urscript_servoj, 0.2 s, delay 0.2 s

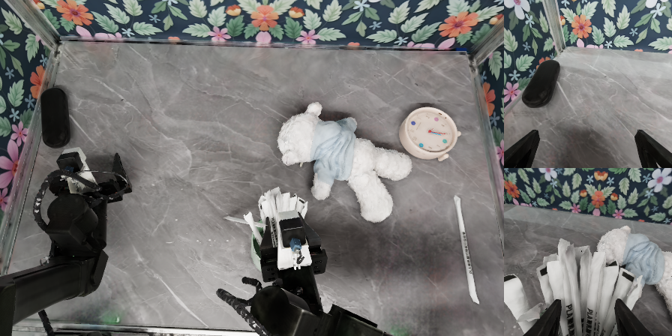R joints 68 75 40 -3 52 30, 246 -49 182, 91 16 -38, 19 -98 3, 52. L joints 1 94 16 61 -15 -1, 374 354 90, 92 26 -29, 25 -97 -6, 96. Camera 156 0 762, 31 2 -95, 4 -100 -1
servoj([1.1902, 1.3122, 0.7047, -0.0475, 0.9105, 0.5179]) # right
rq_move(116) # right
servoj([0.0185, 1.6397, 0.2740, 1.0666, -0.2559, -0.0219]) # left
rq_move(0) # left

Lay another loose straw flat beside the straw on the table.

servoj([1.1336, 1.3819, 0.7475, 0.0370, 0.8179, 0.4504]) # right
rq_move(128) # right
